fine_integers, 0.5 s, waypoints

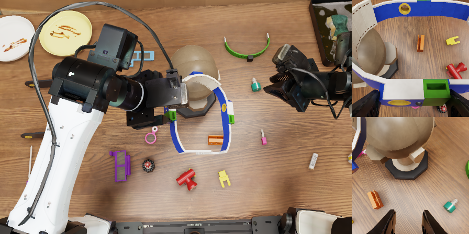R 327 -184 250, 37 60 -71, 83 -56 -4, 26. L 265 65 296, 8 -56 -82, -100 -2 -8, 60. Camera 36 34 888, 33 1 -94, -3 -100 -3
32694,-18381,25045,-22926,-11967,-9208,2558,26490,6466,29645,19059,-19146,6756,5982

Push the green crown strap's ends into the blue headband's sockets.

29511,-25121,21918,-23205,-9549,-11986,2560,35270,6786,29475,17540,-16116,8803,1872
